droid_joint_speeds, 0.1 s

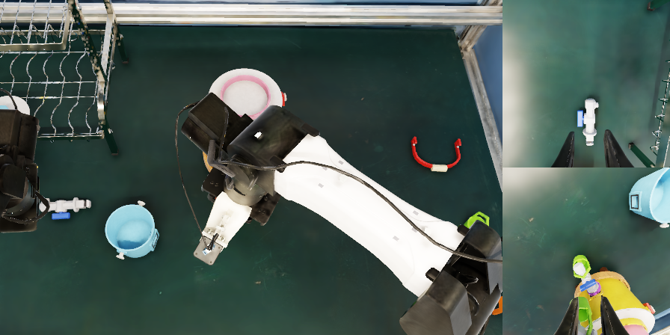R joints 48 108 102 -73 -2 -103, 264 -12 172, 9 14 -99, 48 86 17, 22. L joints -3 83 58 -52 -17 -96, 290 341 116, 24 29 -93, 96 5 26, 28. Camera -4 4 866, 43 -6 -90, -3 -100 5

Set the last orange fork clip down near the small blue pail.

[-0.18, -0.27, -0.25, -0.01, -0.01, 0.01, 0.75, 0.00, 0.00, 0.00, 0.00, 0.00, 0.00, 0.71]
